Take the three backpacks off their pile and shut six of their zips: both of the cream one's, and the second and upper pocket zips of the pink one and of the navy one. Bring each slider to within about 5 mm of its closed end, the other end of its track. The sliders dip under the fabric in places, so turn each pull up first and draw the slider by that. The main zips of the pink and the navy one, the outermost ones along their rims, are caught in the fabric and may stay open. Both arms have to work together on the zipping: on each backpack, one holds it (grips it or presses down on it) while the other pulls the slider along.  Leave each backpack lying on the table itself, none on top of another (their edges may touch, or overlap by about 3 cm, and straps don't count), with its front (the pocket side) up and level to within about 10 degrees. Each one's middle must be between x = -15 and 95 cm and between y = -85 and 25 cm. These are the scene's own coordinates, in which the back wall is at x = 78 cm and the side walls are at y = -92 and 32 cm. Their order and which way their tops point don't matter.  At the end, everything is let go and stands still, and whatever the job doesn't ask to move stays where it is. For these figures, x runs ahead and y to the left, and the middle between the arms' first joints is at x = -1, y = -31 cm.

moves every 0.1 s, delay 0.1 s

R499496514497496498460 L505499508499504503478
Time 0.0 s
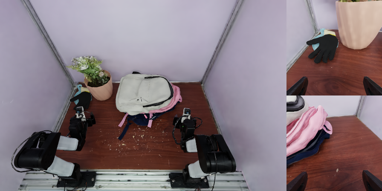C550 R562699373518536591598498481086 L393693375478527594598509520087

R498492529493492497460 L509498516499509507478
R496487542491489495460 L513496523498512509488
R496492532492491496477 L512495521499511508500
R495498525488489495485 L513493522500512509500
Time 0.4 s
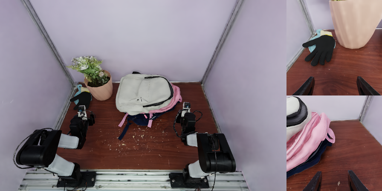C550 R562693383514537592599496486034 L396693378483528594598514513066

R497501523484487495500 L514496523499514511500
R499492530484486495500 L515497525499515512500
R498481530486484495500 L516495526499516512500
R496481523484482496500 L517495526500517513500
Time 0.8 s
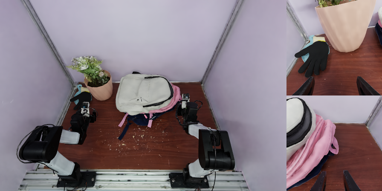C550 R562688393507544590600491497025 L399692385492528596597522502066

R496485517483482497500 L517495525500517513500
R496482510483482498500 L517497524500517513500
R496480503483482499500 L517498522501517513500
R495476499484481500500 L516498523501517513500
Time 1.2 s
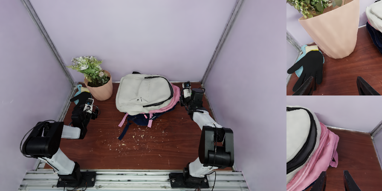C550 R562676401495552586598488513025 L404690392503527596593533487066

R495486496487485500500 L512499516501513509500
R494487491487485501500 L512498516502512509500
R492486485487485502500 L513497516503513510500
R494473486488484503500 L514497520503515511500
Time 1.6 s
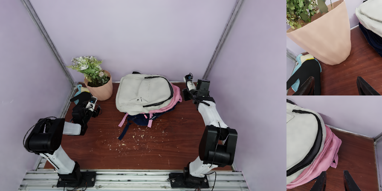C550 R562666402485559580596489527025 L407690397513527595588542476066

R495475488492487503500 L511497516503512509500
R493476483492487503500 L511497515503512509500
R491480478491486504500 L512499515503513510500
R491473476491486505500 L512499518504515511500
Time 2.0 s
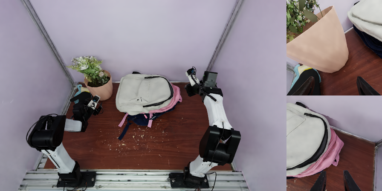C550 R562655400476562575592491537025 L411689401521526594580550468066

R492477480493488505500 L510499515503512508500
R490478476494488505500 L510499513504513509500
R488480473493488506500 L512499513504513509500
R489474470493488507500 L512499516505515510500
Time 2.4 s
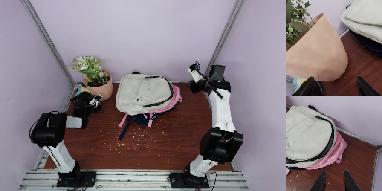C550 R561645395467563571589494546025 L414688406529525592572558461066

R490477476495490506500 L510500513504512508500
R491489482495492505500 L511500514506515510500
R491503487494494504500 L514501515507518512500
R494507492494496504500 L515500519510521514500
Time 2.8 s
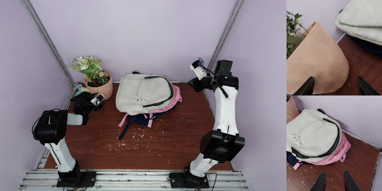C550 R560637390461562568585497552025 L417688410538524589561566456066

R496505495496497503500 L516501518511522515500
R497502497498497503500 L516502515512523516500
R497500497499498502500 L515500516514523516500
R498500497499498502500 L512499515516522515500
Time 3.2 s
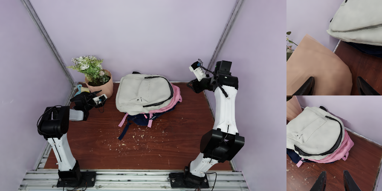C550 R559638389459564565585499553025 L422688415553522582542577452065

R498500498498498502500 L510499514517521514500
R498500498498498502500 L508499513518521513500
R498500498499498502500 L506498512519520513500
R498500498499498502500 L503499508514514509500
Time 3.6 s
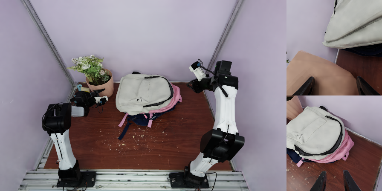C550 R559638389459564565584500554025 L426689418569518571521588458065

R498499498499498502500 L501500507515513509500
R498499498499498502500 L501500508516514509500
R498499497499498502500 L501502509519517510500
R498499498499498502500 L501504507519518510500
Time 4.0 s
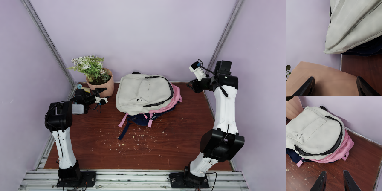C550 R559638389459564565584499554025 L428688420578514562507595470065

R498499498499498502500 L499505505520517509500
R498499497499498502500 L498505504520517508500
R498499498499498502500 L498505503514512505500
R498499498499498502500 L498504502508507503500
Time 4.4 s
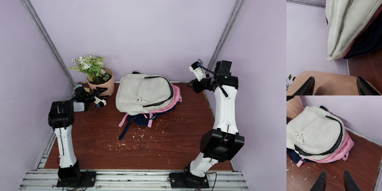C550 R559638389459564565584499554025 L428689421587509549495599490065

R498499498499498502500 L499503501503503501500
R498499497499498502500 L499503502
R498499497499498502500 L498504501
R498499498 L498504501
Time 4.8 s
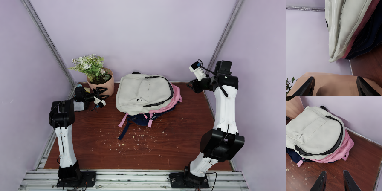C550 R559638388459564565584500554025 L428689421588508548493600496065

R498499499 L499504501
R498499499 L499504501
R498499499 L499504501
R498499499 L499504501
R498499499 L499504501
R498499499 L498505501
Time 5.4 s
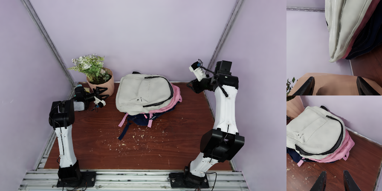C550 R559638388458564564584500554025 L428689421588508547493600496065

L498505501
L498505502
L499504502
L499503502
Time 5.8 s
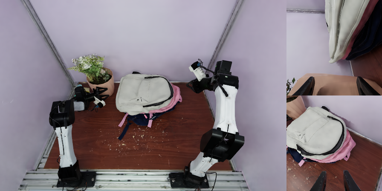C550 R559638388457564564583501555025 L428689421589508545493600497065

L499504502
L499504502
L499503502
L499503502
L499504502
L499504502
L499504502
L499504502
L499504502
R503512510497505499475 L507507499498500500500
R506523519494509499475 L516510495498501500500
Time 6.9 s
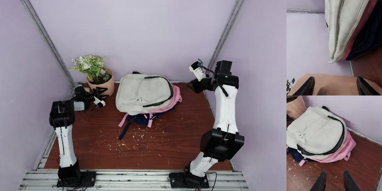C550 R559638388457564563583502555017 L428689421589508545493600497065

R508533527492513498491 L522511492498503500500
R509540531491516497500 L528512490498504500500
R507543531491517496500 L532514488498505500500
R508540530492518495500 L530513489499505500500
